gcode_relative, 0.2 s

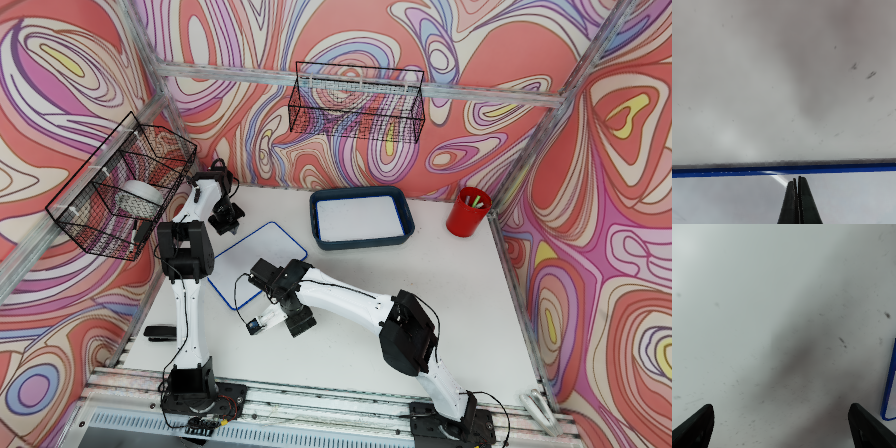R 205 114 85, 13 9 -99, 77 61 16, 90. L 484 368 49, 4 0 -100, 76 -65 3, 0. Camera -116 -9 881, 63 3 -78, 8 -100 3

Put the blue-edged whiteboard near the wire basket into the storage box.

T1 G91 G1 X0.0 Y0.0 Z0.0 A0.0 B0.0 C0.0 S90.5
T2 G91 G1 X0.1 Y0.3 Z-6.8 A0.0 B-0.1 C0.0 S0.0
